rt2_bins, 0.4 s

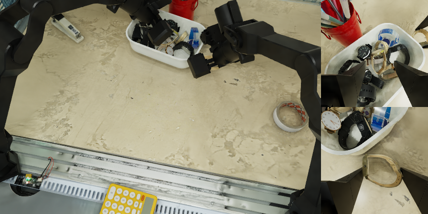R 417 -120 44, 34 26 -90, 59 -80 -1, 63. L 480 44 106, 35 -48 -80, -81 -58 -1, 53. Camera -102 -64 710, 45 9 -89, 19 -98 0

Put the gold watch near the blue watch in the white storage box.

0 127 145 181 127 126 165 187 61 173 163 131 132 163 92
